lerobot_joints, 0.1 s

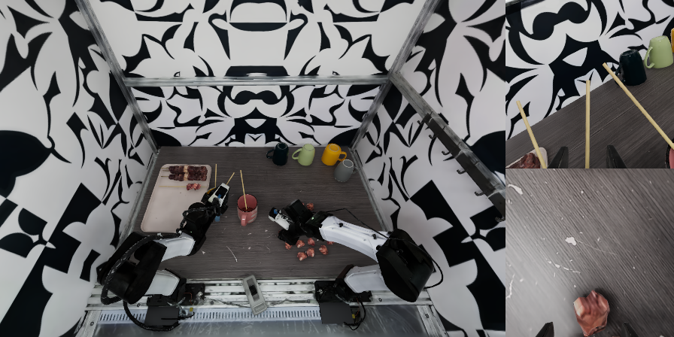R joints 39 79 40 -28 -6 -15, 213 -105 46, 23 34 -91, 82 -57 0, 51. L joints -26 80 19 60 -3 22, 350 139 179, 91 -41 -4, -39 -84 -37, 31. Camera -128 41 909, 62 -2 -78, -2 -100 1
{"right_j1.pos": 39.5, "right_j2.pos": 79.0, "right_j3.pos": 39.6, "right_j4.pos": -27.8, "right_j5.pos": -6.3, "right_j6.pos": -14.5, "right_grip.pos": 55, "left_j1.pos": -26.0, "left_j2.pos": 80.4, "left_j3.pos": 18.8, "left_j4.pos": 60.5, "left_j5.pos": -3.4, "left_j6.pos": 21.8, "left_grip.pos": 34}

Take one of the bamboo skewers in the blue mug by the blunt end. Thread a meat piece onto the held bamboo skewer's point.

{"right_j1.pos": 39.3, "right_j2.pos": 79.8, "right_j3.pos": 39.1, "right_j4.pos": -26.5, "right_j5.pos": -6.3, "right_j6.pos": -14.6, "right_grip.pos": 49, "left_j1.pos": -26.1, "left_j2.pos": 81.8, "left_j3.pos": 19.8, "left_j4.pos": 60.5, "left_j5.pos": -3.8, "left_j6.pos": 21.7, "left_grip.pos": 34}
